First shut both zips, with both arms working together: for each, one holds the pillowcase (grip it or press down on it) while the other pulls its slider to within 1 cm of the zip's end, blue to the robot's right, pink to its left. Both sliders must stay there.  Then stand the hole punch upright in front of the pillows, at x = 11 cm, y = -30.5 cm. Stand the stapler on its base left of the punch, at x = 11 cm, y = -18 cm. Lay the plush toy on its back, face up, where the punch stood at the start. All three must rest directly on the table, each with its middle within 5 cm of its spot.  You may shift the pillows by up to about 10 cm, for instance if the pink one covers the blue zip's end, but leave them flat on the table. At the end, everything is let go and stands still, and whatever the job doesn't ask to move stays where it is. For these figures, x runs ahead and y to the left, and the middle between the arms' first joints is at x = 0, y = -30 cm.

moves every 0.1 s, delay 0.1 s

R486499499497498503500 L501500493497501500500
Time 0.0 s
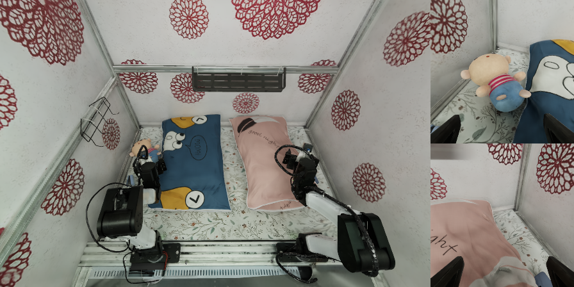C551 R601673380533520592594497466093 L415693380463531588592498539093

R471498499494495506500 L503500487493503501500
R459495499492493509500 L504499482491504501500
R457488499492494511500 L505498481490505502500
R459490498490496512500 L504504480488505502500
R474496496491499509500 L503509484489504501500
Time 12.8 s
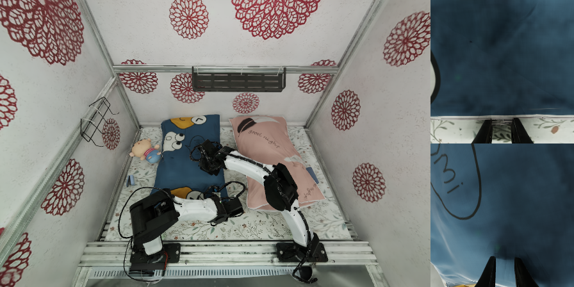C551 R485703374465589529585544469021 L500720323496593537600505500021

R509532491494500493500 L536499501501496496500
R508532491494500493500 L532499501501496496500
R508532491493500493500 L527499501501496497500
R509532491494500493500 L523499501501496497500
R508532491494500493500 L518499501501496497500
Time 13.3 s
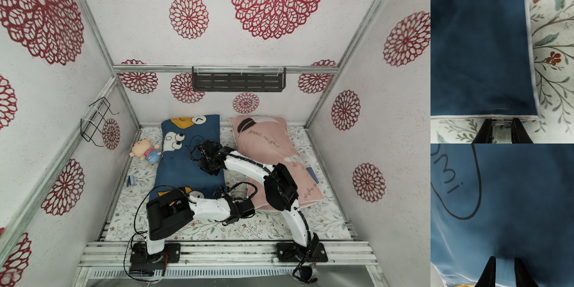C551 R485703374465589529585544469021 L511720323496593537600504500021

R509532491494500493500 L515499501501496497500
R509532491494500493500 L513499501501497497500
R508532491494500493500 L514499501501497497500
R509532491493500493500 L514499501501497497500
R509532491493500493500 L515499501501497497500
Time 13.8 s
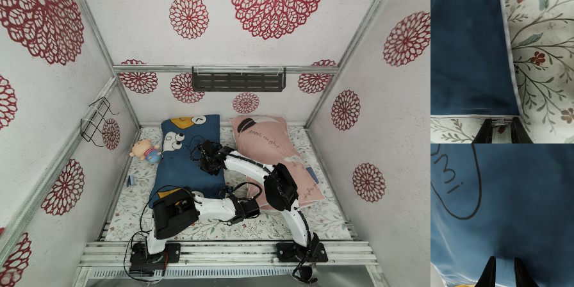C551 R485703374465589529585544469021 L516720323496593537600504501021

R508532490493500493500 L513499501501497497500
R509532491494500493500 L511499501501497497500
R509532491494500493500 L511499501502498496500
R509532491494500493500 L511499501502498496500
R509532491493500493500 L511499501502498496500
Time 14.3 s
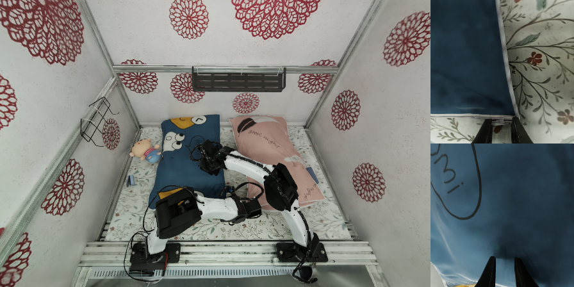C551 R485703374465589529585544469021 L516720323494593536600505502021

R509532491493500493500 L511499501502499496500
R508532490494500493500 L511499501502499496500
R509532491494500493500 L511499501501499496500
R509532491493500493500 L511499501501499495500
R508532490493500493500 L510499500500500495500
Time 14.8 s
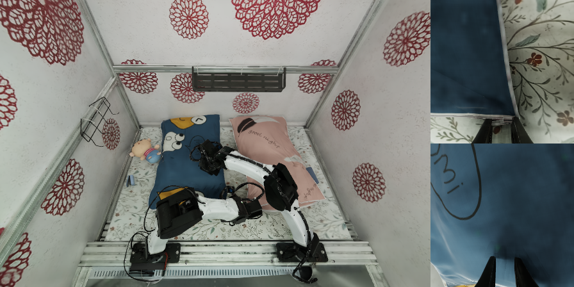C551 R485703374465589529585544469021 L516720323493592538600506504021

R508532490493500493500 L509498500500500495500
R509532491494500493500 L509498500500500496500
R509532491494500493500 L508499500500500496500
R508532491493500493500 L507499500500500496500
R508532490493500493500 L507499500500500496515
R508532490493500493500 L507499500500500496515
R508532491494500493500 L505499500500501497510
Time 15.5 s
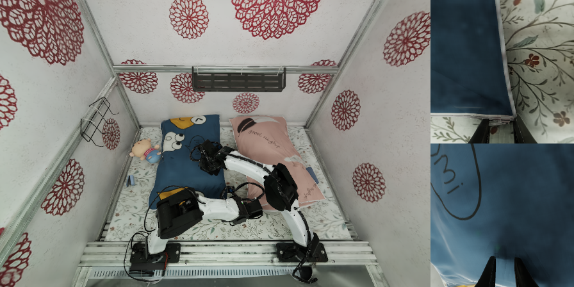C551 R485703374465589529585544469021 L518720323495592538600503505031

R509532491494500493500
R508532490493500493500
R508532490493500493500
R509518491493500493500
R509505491493500493500
R515492490494498492500
R520480489495496492500 L498500499
R521477489496495493500 L492501498499501503500
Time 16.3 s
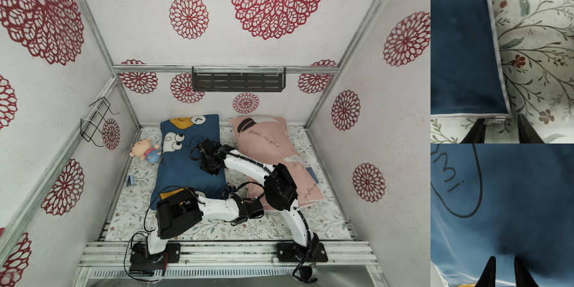C551 R486702372467591527586540469021 L521720323500592539600498504037

R530475488499492494500 L489501498499500505500
R540473488501489495500 L488501498499500505500
R548472487502486495500 L488501498499500505500
R536477491502489497500 L488501499499500505500
R534482491502488496500 L488497495500499505500
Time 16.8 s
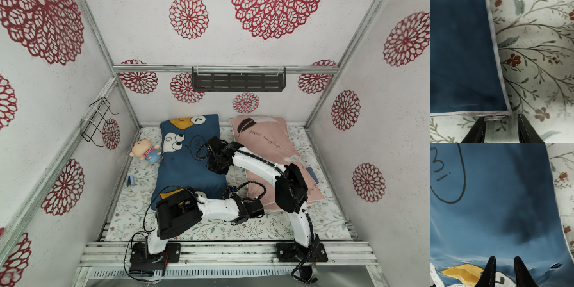C551 R498695368471593522591534476021 L522720323501592538600497503037

R536487488502486496500 L489493491500499504500
R544487485502485495500 L490489487
R534485490502488497500 L493491491
R533481491503488498511 L488486496
R535483488503487497511 L483482500501497502500
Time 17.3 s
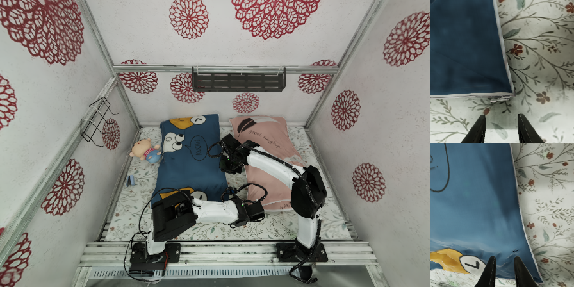C551 R511691365471593521594532489023 L520716319500593537600499501037

R544486484501486496507 L479476500501497502500
R533486489501489497500 L483482501501497502500
R533485488502489497510 L491484509501501501500
R535487485501488496510 L497486517501505502500
R544488481500487496505 L503481524502508500500
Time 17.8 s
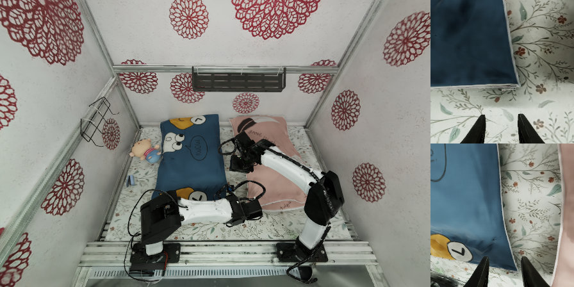C551 R524687361471594520596529503040 L516708320501593538600499500037

R535488486500490497500 L506482519502507499500
R534488485501490497500 L516480522502510497500
R535489483501489497500 L523481525502513497500
R543489480500489496500 L528480532503515496500
R534490484500491497500 L522488525502512497500
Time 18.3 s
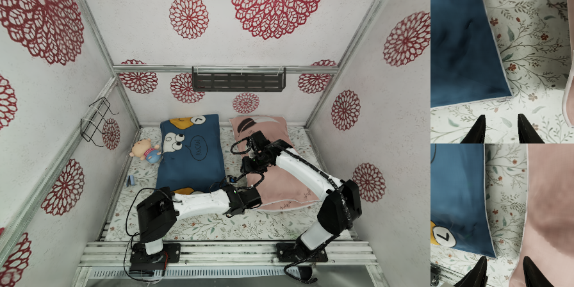C551 R537683359471594520596527512041 L519700327507592539599497490037

R532490483500491498500 L523493524502513498495
R534492481499491498500 L525496525503515498495
R542491479499491497500 L531492532504517497494
R532491483499493498500 L526494526503513496494
R531494481500492498500 L527492526504513496494
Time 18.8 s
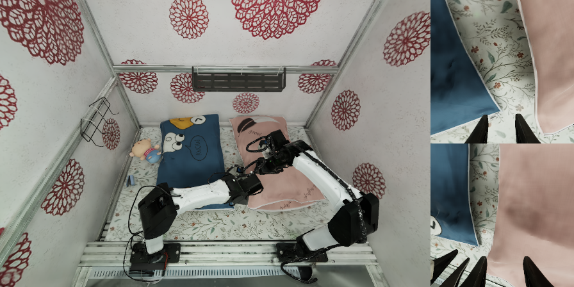C551 R551678356472594522595524518041 L525695336516590539596494473030

R533499479499492498500 L528492526505514496494
R542501477499493498500 L532490532506516495494
R545501478500495498500 L533489535506517494500
R542502478501494498500 L533489535507518494500
R541505477501494499500 L534489533507518494500
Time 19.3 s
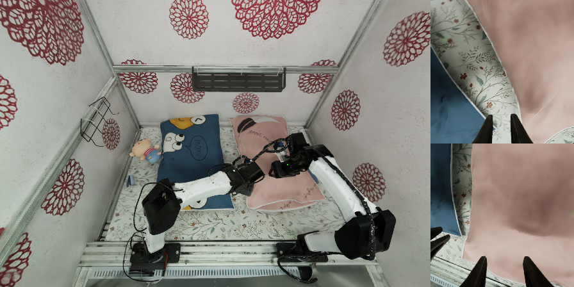C551 R567677351474594524595521521041 L532690345527588539590492457021

R526504482500494500500 L528493524506514495500
R525505482500495500500 L528493525506514495500
R527507483500496500500 L529493527507514495500
R535509480501498500500 L532490533508515494500
R525506484 L527494527507512495500
